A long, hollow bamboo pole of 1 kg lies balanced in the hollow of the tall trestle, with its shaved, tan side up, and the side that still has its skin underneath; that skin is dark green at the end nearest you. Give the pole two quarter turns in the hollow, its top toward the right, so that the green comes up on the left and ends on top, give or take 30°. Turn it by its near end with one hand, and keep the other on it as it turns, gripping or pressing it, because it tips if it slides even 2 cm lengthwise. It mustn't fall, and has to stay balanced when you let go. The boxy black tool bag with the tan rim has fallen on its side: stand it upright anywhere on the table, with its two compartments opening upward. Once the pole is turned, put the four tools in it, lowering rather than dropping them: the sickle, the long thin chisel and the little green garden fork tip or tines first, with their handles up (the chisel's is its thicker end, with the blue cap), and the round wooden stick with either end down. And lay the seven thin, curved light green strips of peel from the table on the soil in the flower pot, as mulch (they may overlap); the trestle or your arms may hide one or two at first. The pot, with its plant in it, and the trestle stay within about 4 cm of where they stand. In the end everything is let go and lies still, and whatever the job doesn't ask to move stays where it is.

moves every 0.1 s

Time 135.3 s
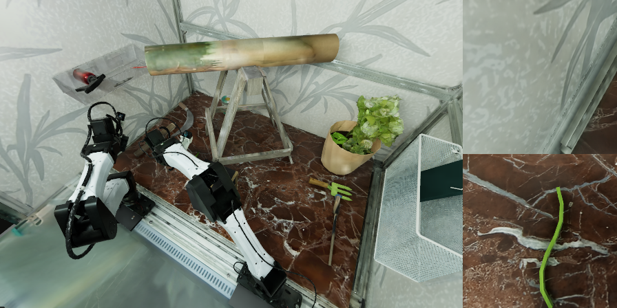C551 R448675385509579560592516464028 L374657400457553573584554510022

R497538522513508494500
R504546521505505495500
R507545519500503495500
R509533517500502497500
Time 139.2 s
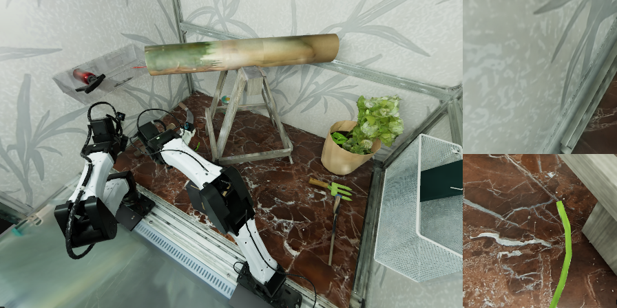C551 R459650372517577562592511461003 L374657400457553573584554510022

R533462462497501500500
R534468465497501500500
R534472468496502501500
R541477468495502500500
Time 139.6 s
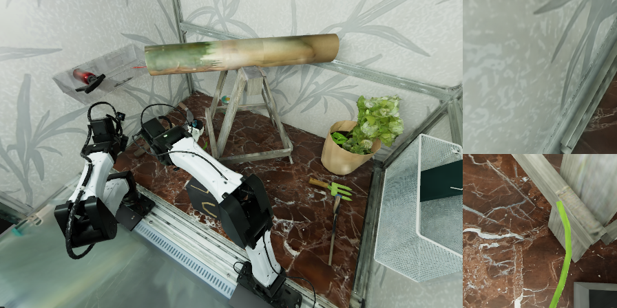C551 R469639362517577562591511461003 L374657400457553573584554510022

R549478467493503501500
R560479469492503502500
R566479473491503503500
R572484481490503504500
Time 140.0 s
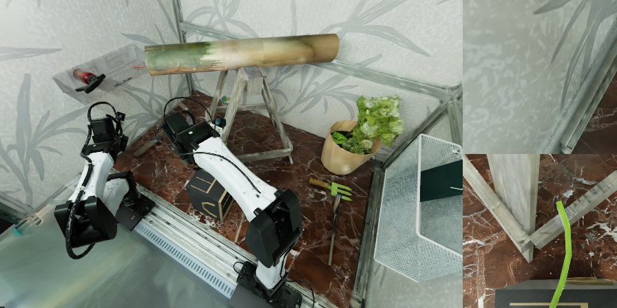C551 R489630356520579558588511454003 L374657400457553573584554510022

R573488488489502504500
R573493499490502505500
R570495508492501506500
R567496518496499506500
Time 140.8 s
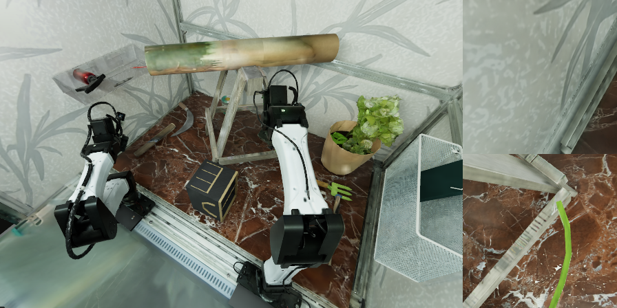C551 R543625367525583550577513438003 L374657400457553573584554510022

R559497552510494500500
R561498551511493498500
R563497550512493496500
R567497548512492494500
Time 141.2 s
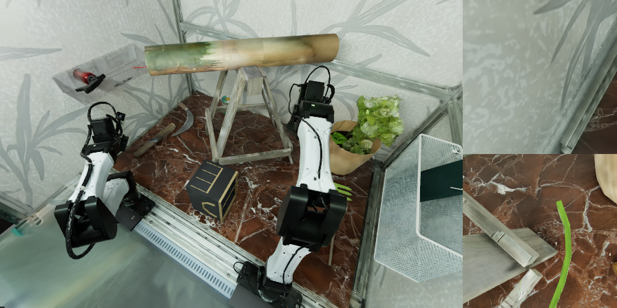C551 R564627378528580553576514437003 L374657400457553573584554510022

R569498547512492493500
R567501543511492493500
R565502540511492492500
R560504535509493493500
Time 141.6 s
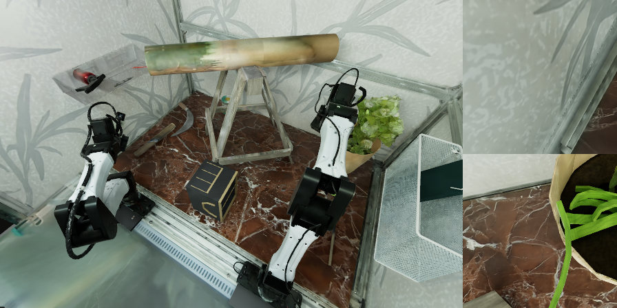C551 R589631388534574558577512438003 L374657400457553573584554510022

R556504532508493493500
R550507529507494495500
R544510526505494497500
R533517524502495500500
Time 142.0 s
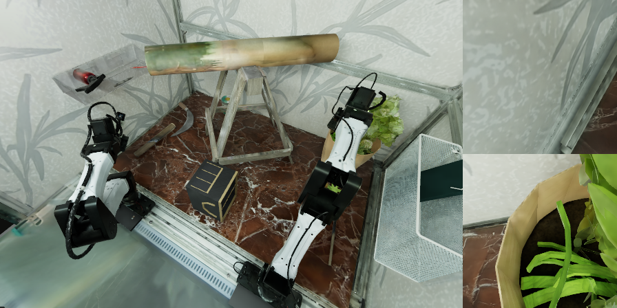C551 R610635396539570560578509438003 L374657400457553573584554510022

R524522524500495503500
R511528518497495506500
R503532513496496508500
R498529509496496508500
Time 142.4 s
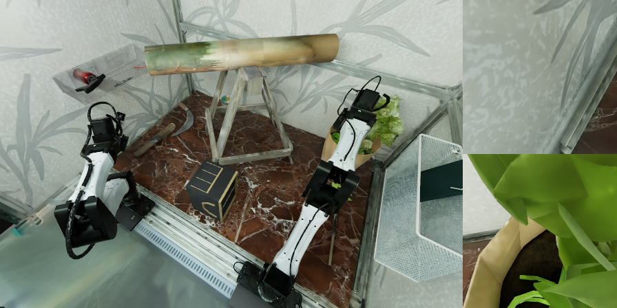C551 R617642401539571558578509438003 L374657400457553573584554510022

R497524508498496506500
R496515507500496505500
R495509506501496504500
R494508506501496504500
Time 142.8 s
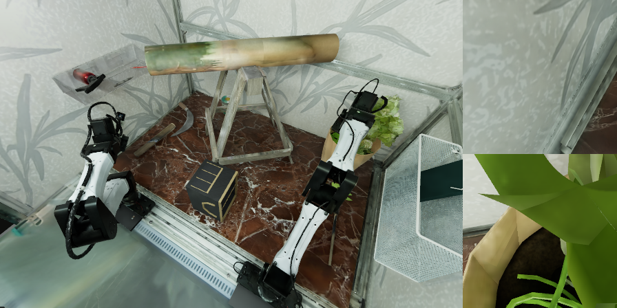C551 R617645401537573557578509438003 L374657400457553573584554510022

R495508506501496504500
R495508506501496504500
R495507506501496504500
R496506505501497503500
R497504503501498502500
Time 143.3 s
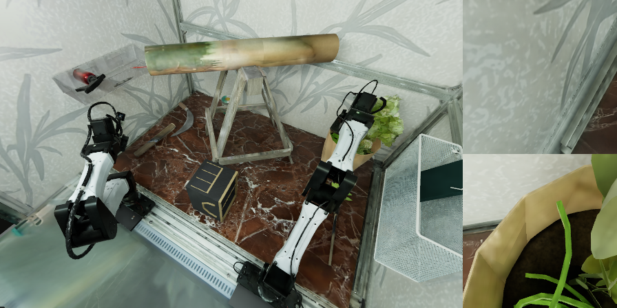C551 R616647402534574558579511440003 L374657400457553573584554510022

R499501501
R500500501
hold
hold
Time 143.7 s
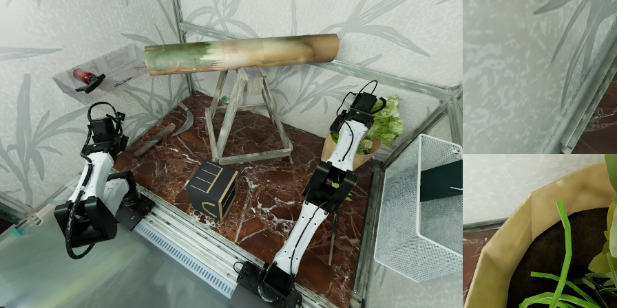C551 R615647403532574559580512441003 L374657400457553573584554510022

hold
R501499500500500500516
R501500500500500500516
R502499500500500499510
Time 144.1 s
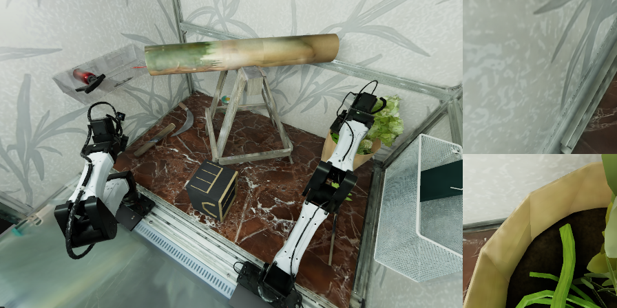C551 R615647403532574559580512441018 L374657400457553573584554510022

R501499501
R500486501504500497500
R499472501507500495500
R488463496509498496500
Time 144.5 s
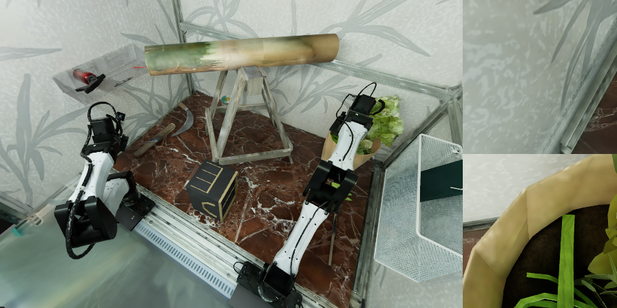C551 R615650403532575558580512441018 L374657400457553573584554510022

R477445491513496496500
R461445487513493500500
R451453487512490505500
R445474490508488509500
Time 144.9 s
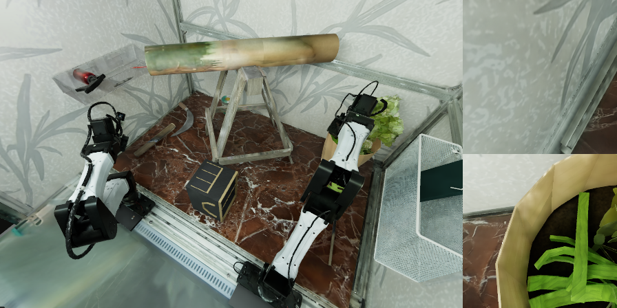C551 R606642396526572564583517446018 L374657400457553573584554510022

R442494490504488513500
R435508486501487518500
R430510482500486522500
R423506477501486525500
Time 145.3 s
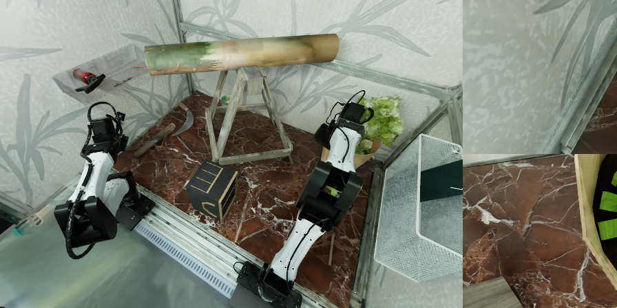C551 R591649392508577563585529455018 L374657400457553573584554510022

R418504474501486527500
R416503468501486529500
R416503466502487530500
R419502462503488531500
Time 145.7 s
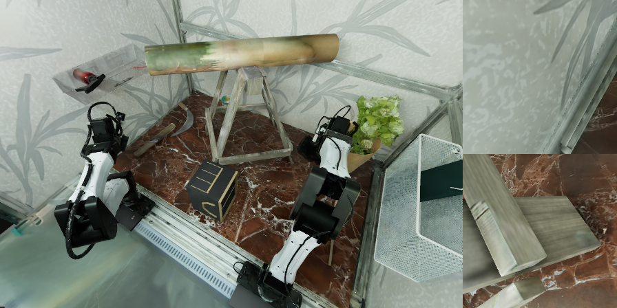C551 R565656380475577559578552465018 L374657400457553573584554510022

R421499461505489532500
R425494461509489532500
R428491460513490533500
R431489456517490532500
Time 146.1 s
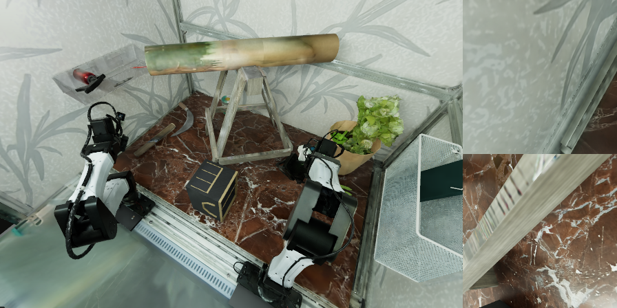C551 R547661367451566557563572471018 L374657400457553573584554510022

R434488454519490532500
R437489451519488530500
R439491449518487529500
R444494451513486526500
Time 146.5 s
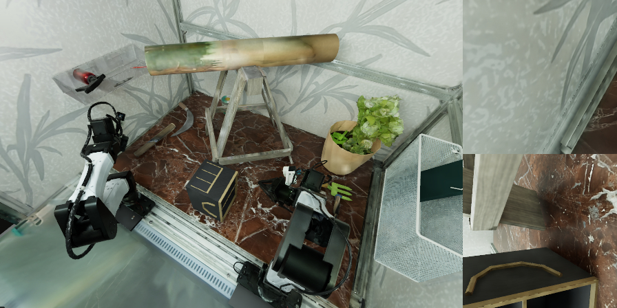C551 R525666346428538558537592485018 L374657400457553573584554510022

R448496453509485524500
R459497463504487519500
R467500468500489515500
R479496480500493510500
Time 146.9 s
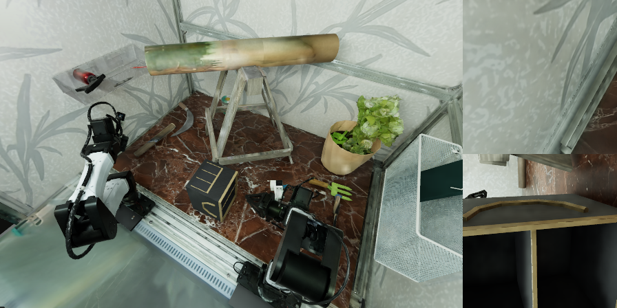C551 R514669335417525550522597489018 L374657400457553573584554510022

R487494487501495507500
R492493492501497505500
R493493493501497504500
R493494493501498503500
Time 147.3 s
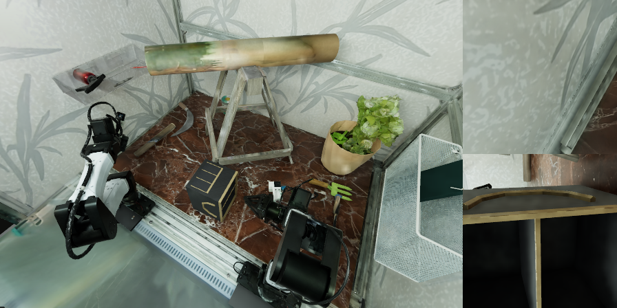C551 R513668334416522549520597490018 L374657400457553573584554510022

R493495493501498503500
R494496494500498503500
R497497497
R498498499
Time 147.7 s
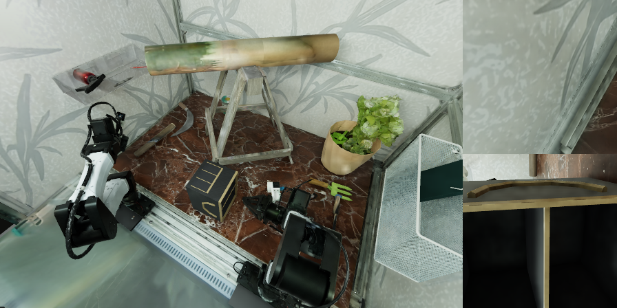C551 R512667333415520548518598491018 L374657400457553573584554510022

hold
hold
hold
hold
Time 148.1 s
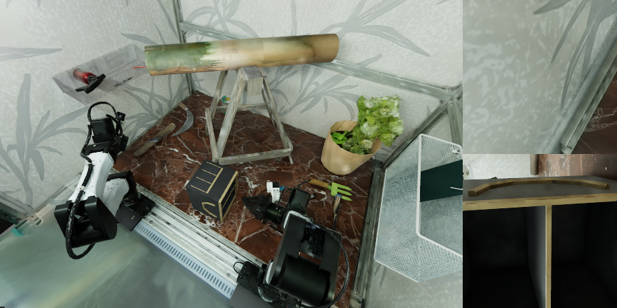C551 R511667333414520548517598490018 L374657400457553573584554510022

R498497506503499501521
R496495512507498502521
R493497513508498503512
R492500511506498504500
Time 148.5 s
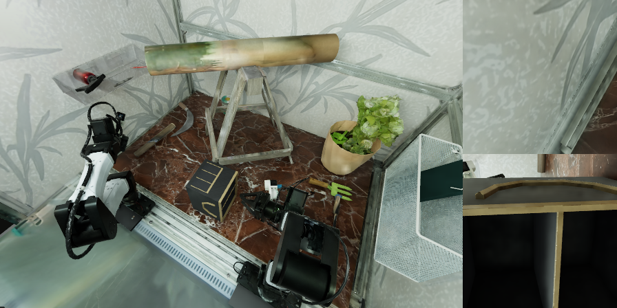C551 R509667334413516546515599494039 L374657400457553573584554510022

R492500511505499503500
R493497512506499502500
R493497512507499501500
R493498511507500501500
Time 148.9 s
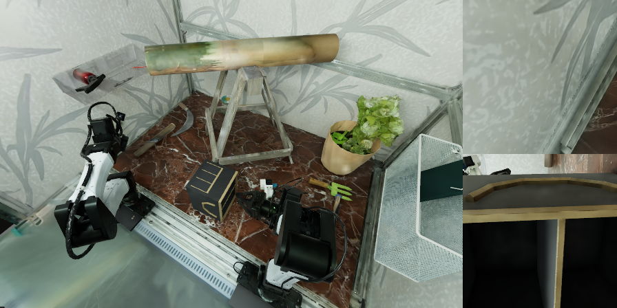C551 R506668336411512544511599495039 L374657400457553573584554510022

R491498512506501501500
R490498513506502501500
R485497518506504500500
R482498523505507500500
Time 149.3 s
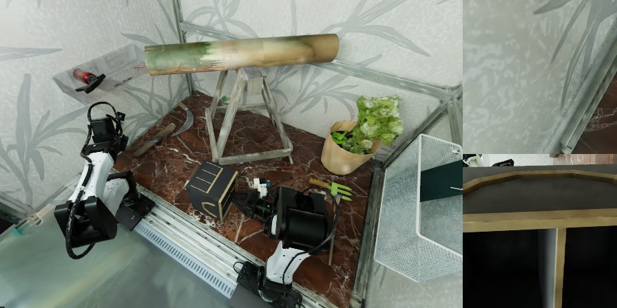C551 R501669337409509540508600496039 L374657400457553573584554510022

R479502520503505499500
R480506517501504499500
R490503516502505499500
R499501515503506499500
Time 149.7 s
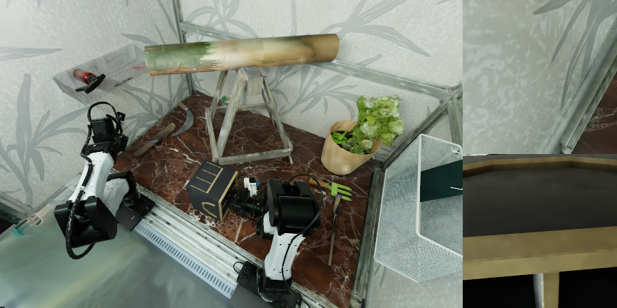C551 R492671338407510537508599493039 L374657400457553573584554510022

R505499514504507499500
R505500512504507498500
R505501511503506498500
R505501511503506498500
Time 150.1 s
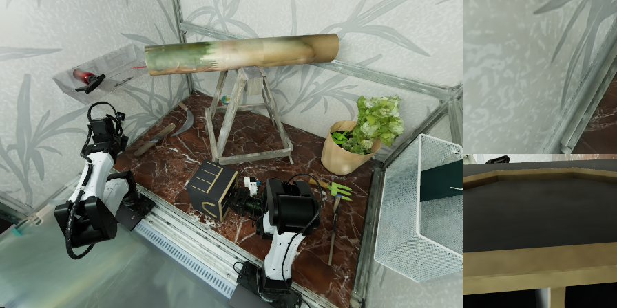C551 R492671339408510539508600494039 L374657400457553573584554510022

R504501509503505499500
R503500506502503499500
R502500504
R501498502
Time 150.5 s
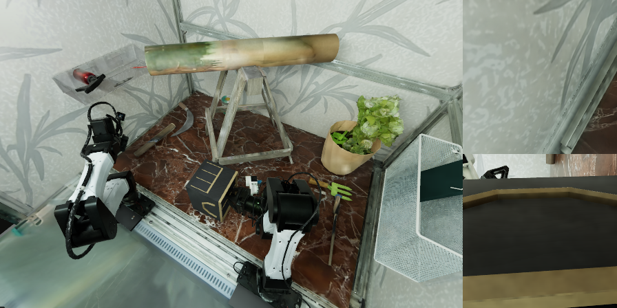C551 R493671341410510542509600495039 L374657400457553573584554510022

hold
hold
hold
R500499499500500500460
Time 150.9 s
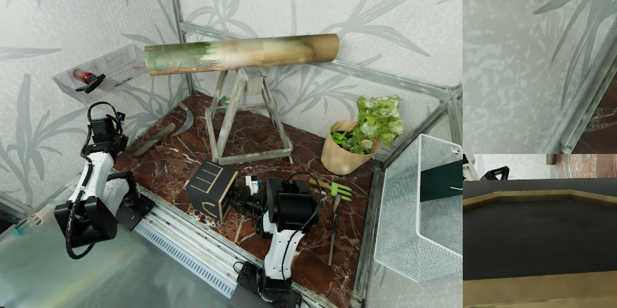C551 R493671342410510542509600496039 L374657400457553573584554510022

R500499499500500500460
R500499499500500500483
R500503498
R500504498
R500504498
R500504498
R500504498
R500503498
R500504498
R500503498
R500503498
R500503498
R500503498
